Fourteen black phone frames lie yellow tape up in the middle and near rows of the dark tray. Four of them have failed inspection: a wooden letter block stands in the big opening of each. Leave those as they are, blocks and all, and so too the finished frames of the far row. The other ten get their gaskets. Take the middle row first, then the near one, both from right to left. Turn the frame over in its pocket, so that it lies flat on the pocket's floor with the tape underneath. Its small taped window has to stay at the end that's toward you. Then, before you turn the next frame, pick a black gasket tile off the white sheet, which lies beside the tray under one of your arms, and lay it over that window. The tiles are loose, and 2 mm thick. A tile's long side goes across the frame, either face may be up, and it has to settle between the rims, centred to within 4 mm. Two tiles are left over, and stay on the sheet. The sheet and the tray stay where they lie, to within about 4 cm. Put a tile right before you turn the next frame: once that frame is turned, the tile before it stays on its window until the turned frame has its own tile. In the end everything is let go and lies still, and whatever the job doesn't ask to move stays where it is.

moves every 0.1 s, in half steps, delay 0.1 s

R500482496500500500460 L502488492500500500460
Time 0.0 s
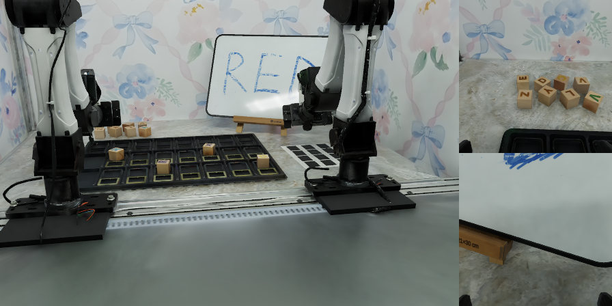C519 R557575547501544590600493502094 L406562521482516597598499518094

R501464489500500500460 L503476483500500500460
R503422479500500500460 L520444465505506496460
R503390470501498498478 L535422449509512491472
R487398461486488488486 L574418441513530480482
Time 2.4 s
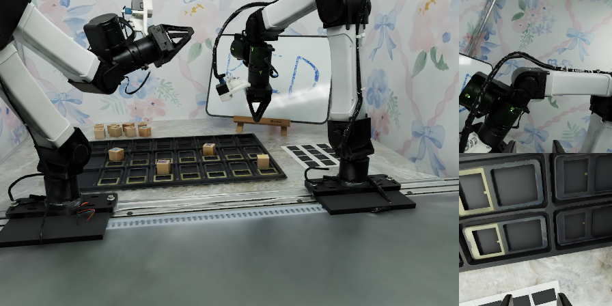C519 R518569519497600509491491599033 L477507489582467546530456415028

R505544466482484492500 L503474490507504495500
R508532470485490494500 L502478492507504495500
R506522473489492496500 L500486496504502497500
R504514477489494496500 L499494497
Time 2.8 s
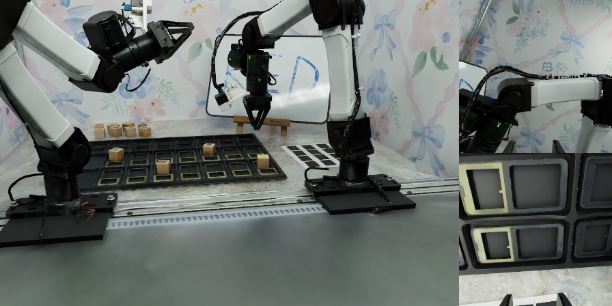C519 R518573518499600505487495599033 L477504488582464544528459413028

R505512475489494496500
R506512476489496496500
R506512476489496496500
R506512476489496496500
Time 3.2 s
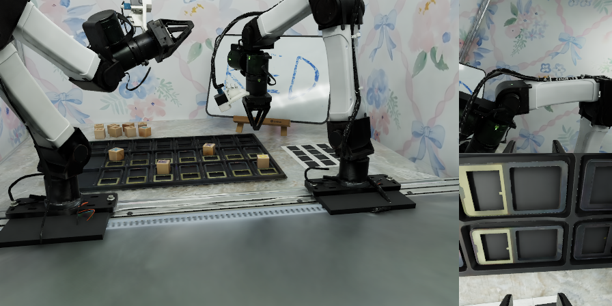C519 R518573518499600505485495599033 L477504488582464544528459413028

R506510481490498497500
R506504485493498496500
R504500493
hold
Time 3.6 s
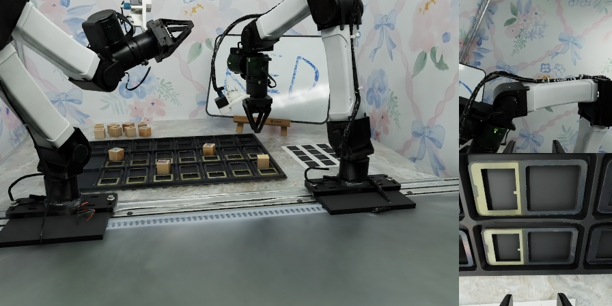C519 R518574515500600500484500599033 L477504488582464544528459413028

hold
hold
R500498504
R498498503
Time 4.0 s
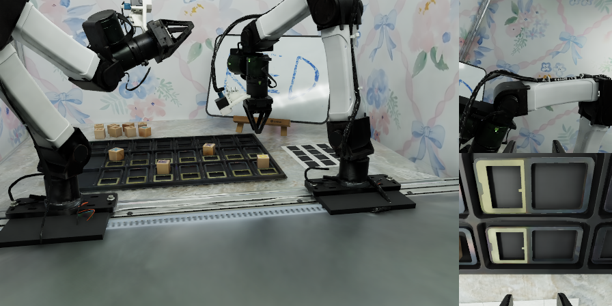C519 R519574515501600500484500599033 L477504488583465544528458414028

R498498503
R498498503
R498498503
R498498503
R498498503
R498498503
R498498503
R498498503
R498498503
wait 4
R499514497
R498526495
R495550488
R496572482498502499500
R499576486
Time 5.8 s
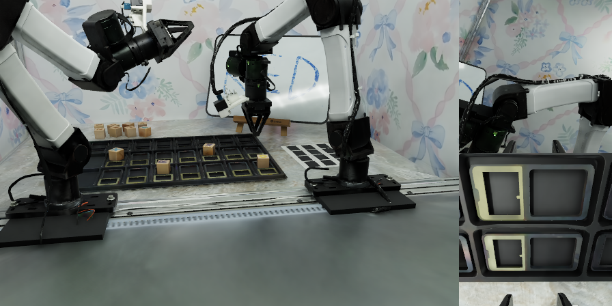C519 R518579514501600500482500598033 L477504488583465544528458414028

R498570495
R497550501503506504500
R496538503503506504500
R499530502
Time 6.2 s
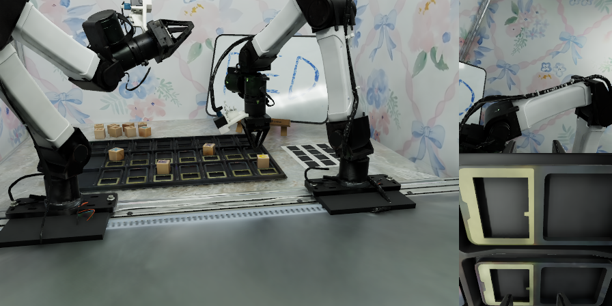C519 R517588513501600500483500599033 L477504488583465544528458414028

R501526498
R504520493
R507514492
R507512492
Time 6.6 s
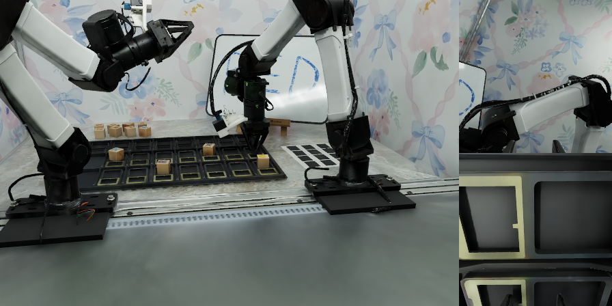C519 R517590514500600501483499599033 L477504488583465544528458414028

R508510491
R508510491
R508508491
R503504495
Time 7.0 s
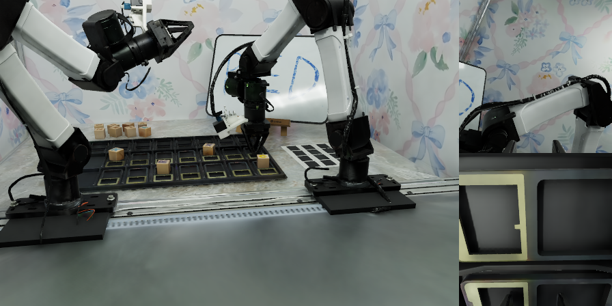C519 R517591513500600500484500599033 L477504488583465544528458414028

hold
hold
hold
R500500500500500500466
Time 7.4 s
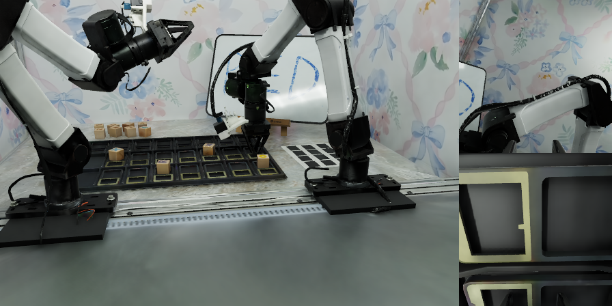C519 R517591513500600500485500599033 L477504488583465544528458414028

R500500500500500500466
R500500500500500500486
R500500500500500500489
R500482500500500500489 L500498500
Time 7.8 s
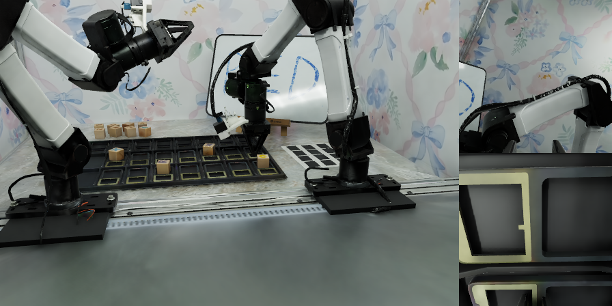C519 R517591513500600500485500599011 L477504488583465544528458414028

R500464500500500500489
R498422499501502503490
R496380500503504506490
R483364490509520528490
R477368476510532547490
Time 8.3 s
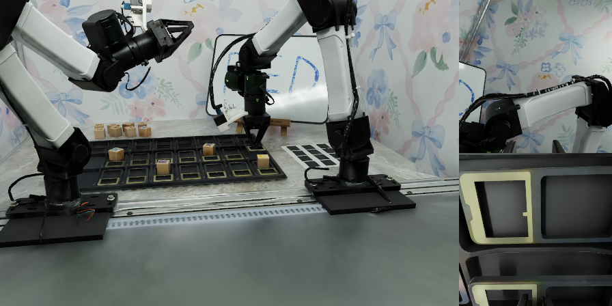C519 R516580513497600501487498599011 L477504488583464544528458414028

R474396460506542558490
R470418456501544564490
R459428463498544570490
R450424470498542577490
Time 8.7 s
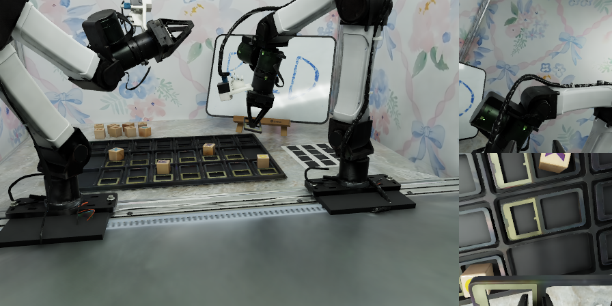C519 R514567505471596506509496600011 L477504488582464544528458413028

R443412475497538583490 L505506496500502500500
R440404476497532588490 L507512492
R436396476493524590490 L512524484502506501500
R435392473492518592490 L514536476501508503500
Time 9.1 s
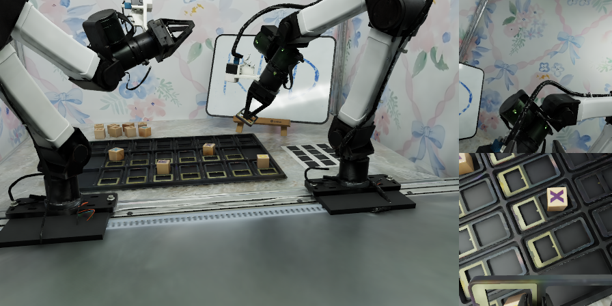C519 R509559498440579511527507596011 L478503486583463542526459413028

R432384469489508593490 L516556468500510504500
R434376466487500593490 L521570462499512506500
R435370464486488591490 L521570462500512504500
R439366461488478587490 L520566461502512505500
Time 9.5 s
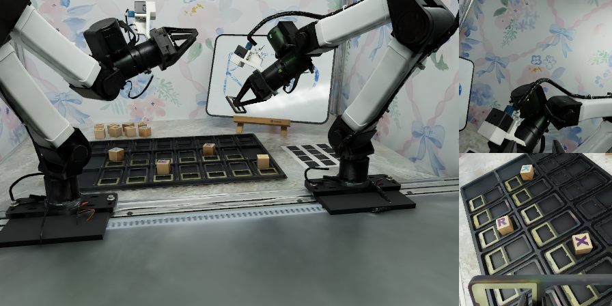C519 R501548492414551508525528593011 L481511481586465537520458412028

R445370463492472576490 L516556463505510503500
R453374462494468568490 L514548462505510503500
R464388466500470553490 L518538471506508501500
R474408469502472542490 L523528479506506501500
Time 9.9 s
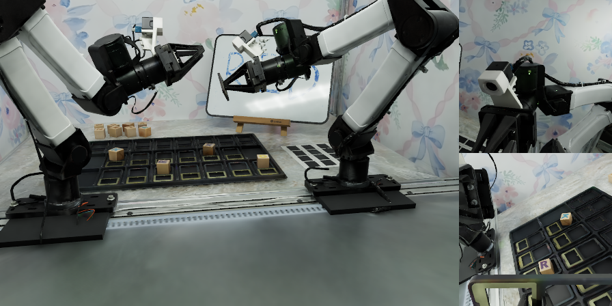C519 R495536488403523495505542591011 L485518476589467531515457411028

R481424473505474532490 L524520490506502501500
R482434474505476528490 L521514496506498501500
R488448480508482523490 L512506502506494501500
R492454486511488518490 L509500508505492498500
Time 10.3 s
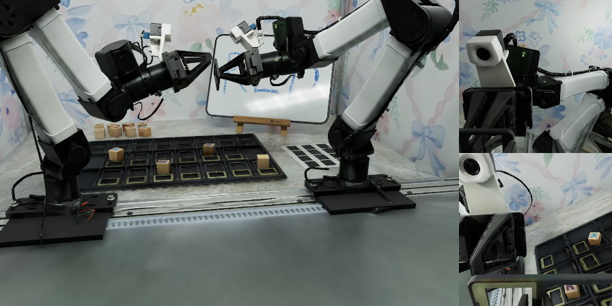C519 R492530485402512483491546588011 L489521473591467527511458410028

R498462492513494514490 L504498509505492498500
R498470495512498511490 L501502510503494499500
R497472496510498510490 L500504509502494501500
R497474498510500510490 L499504506504494500500
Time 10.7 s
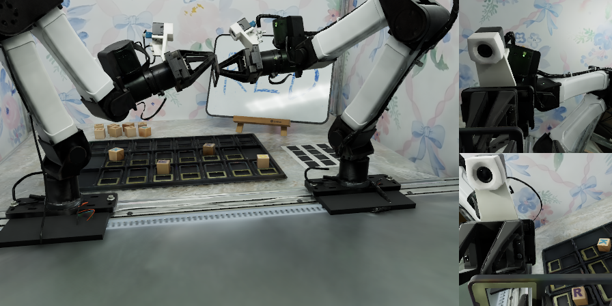C519 R492528484402510481487544589011 L490520473590466527512459410028

R498478499509500508490 L499506506503494502500
R500484500506500506490 L499506506
R500490500 L500506504
R500492500 L500506504
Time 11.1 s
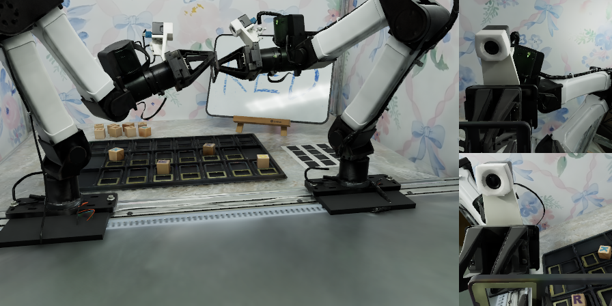C519 R491526484402507481486541590011 L490520474590466528514460409028

R500494500 L501506503
L500504500
hold
hold
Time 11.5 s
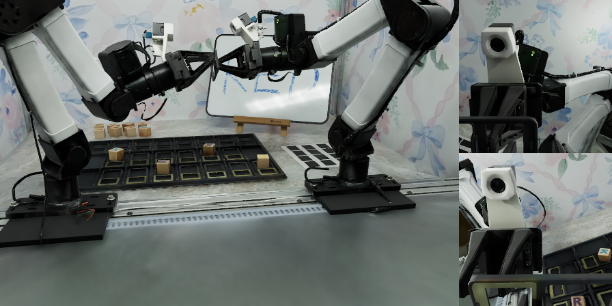C519 R491525484402506481485540590011 L490520474590467529515460409028

hold
L506502501
L514502503
L518502505
L518496508
L510488506
L506488506
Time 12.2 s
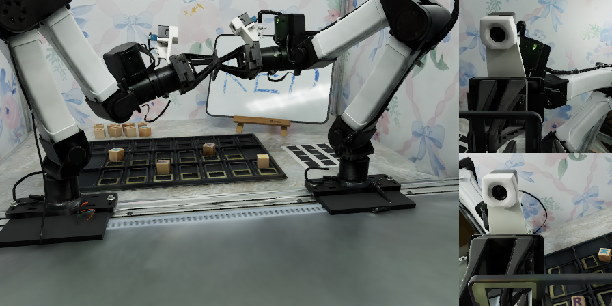C519 R491525484402506481485540590011 L493522475590468529515459410028

L503490504
L501490503
L501490503
L501490503
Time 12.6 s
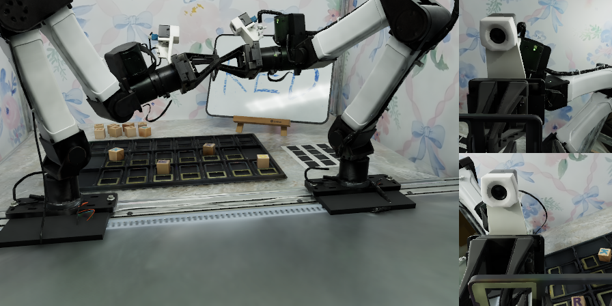C519 R491525484402506481485540590011 L493521475590468529515460410028

L501492503
L499496502
L500500500
hold
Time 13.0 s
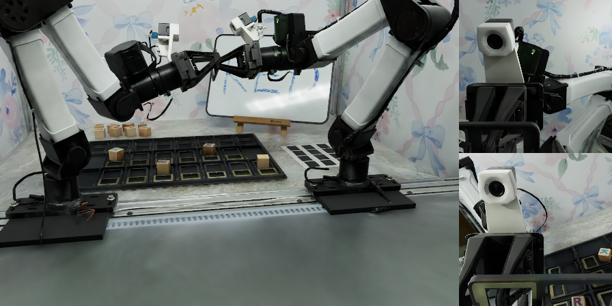C519 R491525484402507481485541590011 L493520475590467529514460409028

hold
L500500500498500499473
L500500500498500499473
L500498500500502500489
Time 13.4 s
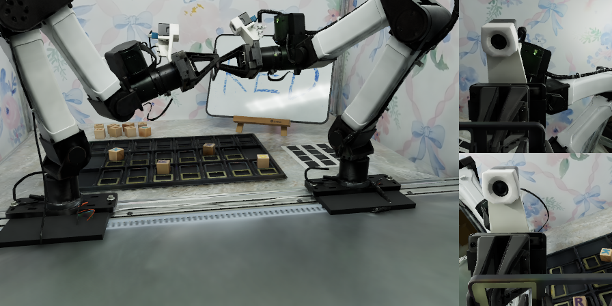C519 R491525483402506480484541590011 L493520476589467530515460410012

L501500498500502500489
L501500498500502500489
hold
R502502501501500498514
R502502501501500498513
R519500504501500498511
R536498506 L501498498
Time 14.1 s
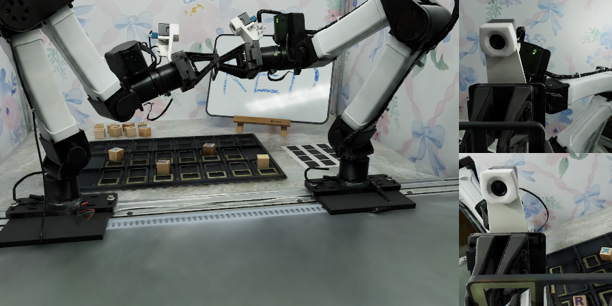C519 R491525483402507481485542590023 L493520476590466529515460409013

R570504514499510497500
R594512512497514494500
R598538505486530483500 L507512508497496510490
R587568496475540475500 L515526515495494520490
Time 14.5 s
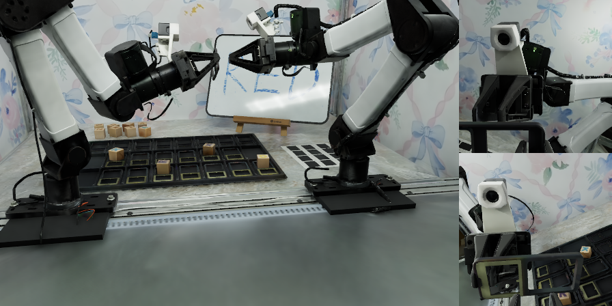C519 R505522490400508496500538592023 L493520476590467529515460410013

R576592495464548466500 L523542524494490536490
R574604507458558460500 L529556530494488547490
R579610519454562456500 L538580539492486564490
R583614519451562452500 L545604546489486581490
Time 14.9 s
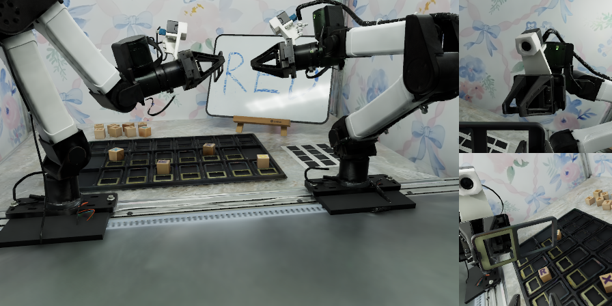C519 R516529489405522521529546584023 L497523479593481533524462411013

R589610518451560448500 L545624550488490592490
R592598512456556443500 L543634549487494601490
R595594510457550442500 L538648547487500605490
R599596507455544438500 L533658539487506610490
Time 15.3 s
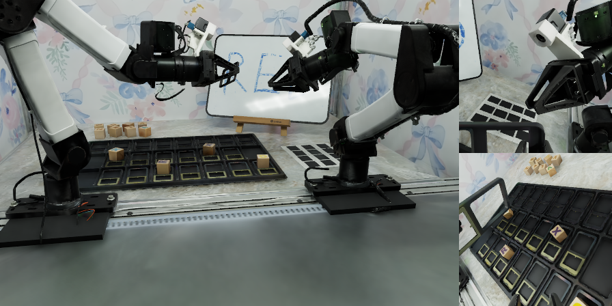C519 R529542493424549541564549559023 L507532489592518536540472413013

R604602507451538436500 L525656533488516608490
R603602505448532434500 L518648529487522605490
R605596501448524432500 L512640523486528602490
R604588499448516432500 L507634516486534600490
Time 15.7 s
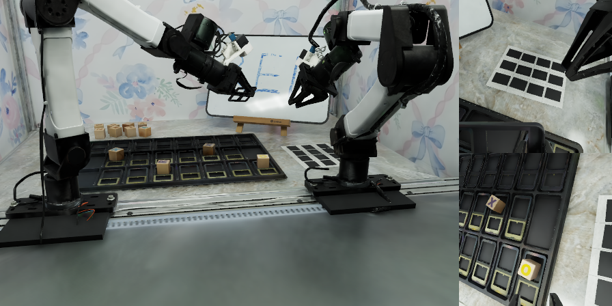C519 R544555496452579537587537532023 L516548498576558528543488411013

R604580499450508433500 L502626508483540596490
R601576499451502436500 L494620503479542591490
R593568497454498442500 L484616496476542583490
R587562496459494447500 L476614489476540576490
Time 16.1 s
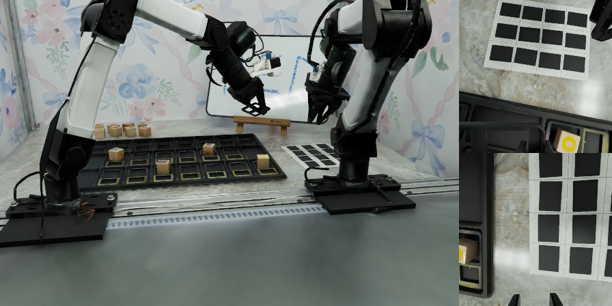C519 R558567499482597515597515521023 L524562506553584514530497405013

R566560493470492460500 L465616476478532561490
R550564493477492471500 L460616469480524548490
R530560492485494482500 L458600465485516535490
R518558485489496491500 L469578474490510522490
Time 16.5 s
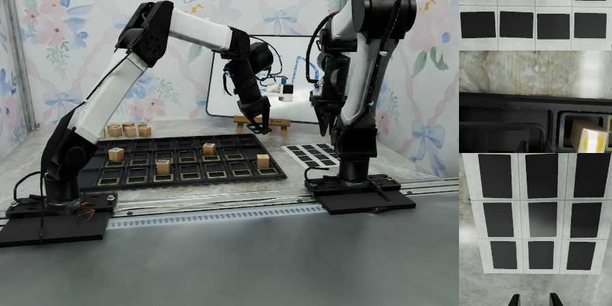C519 R566575500498600504598502522023 L522577506535594501519494402012

R509546484491496495500 L478554481494508515490
R506536485494496499500 L480548482496506511490
R503528486494498499500 L483540486496506511490
R503524483491498500500 L484538484496504511490
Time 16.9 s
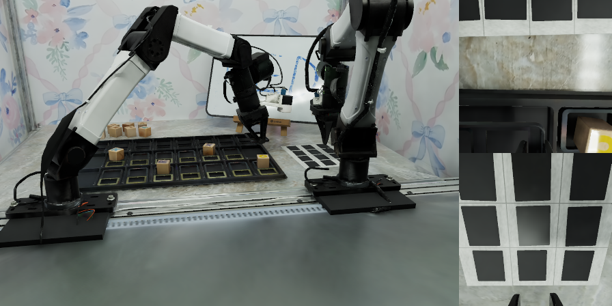C519 R566579501499600505597500523023 L521580506533594501518494402012

R502520480489498499500 L484530487496504511490
R501518478488498500500 L484530484494504510490
R501516478488498500500 L484530484494504510490
R502516476488498500500 L484530484494504510490
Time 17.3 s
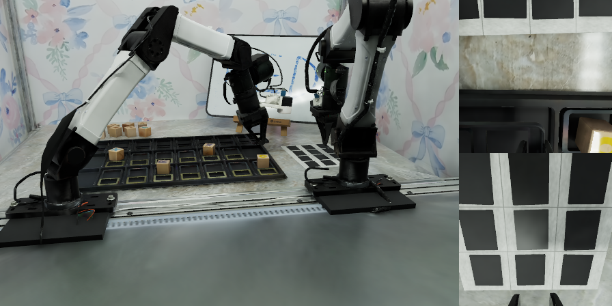C519 R567580501500600504597499523023 L521580506533594501517495402012

R501514478490498501500 L484530484494502510490
R501510482493500501500 L485524485495502509490
R500504488 L491514488496502507490
R499502493 L495504493
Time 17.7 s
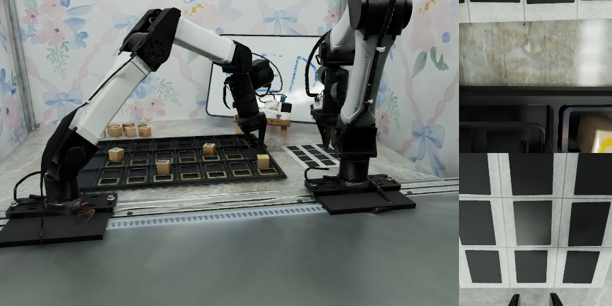C519 R567582499500600501597500523023 L520584504529596498517493402012

R498500495
L499496502
L501494503
L501494503
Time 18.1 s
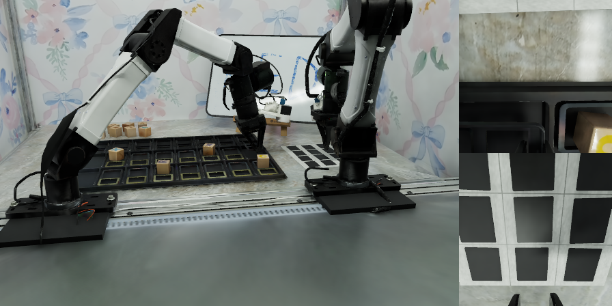C519 R567582498500600500597500523023 L519585503528596498516493402012

L503494504
L503494504
L503494504
L503494504
L503494504
L503496504
L503496504
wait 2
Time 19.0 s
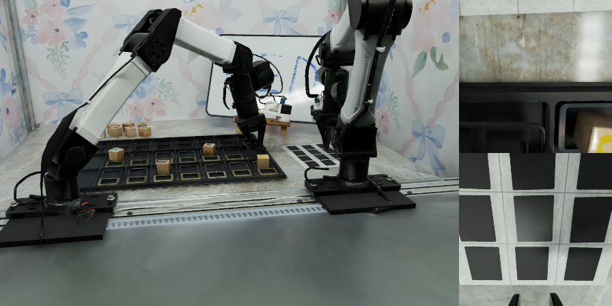C519 R567582498500600500597500523023 L519584504528596498516493402013

hold
L500504500
L500508500
L503512499
L503516499501498498490
L503518499
L501522498
L499518497
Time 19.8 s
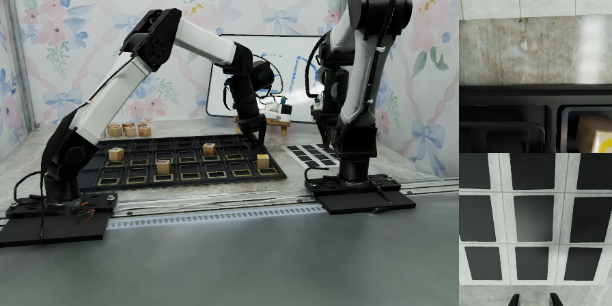C519 R567582498500600500597500523023 L520585504529596499516494402013

L499514497
L498514495
L497514494
L497512494
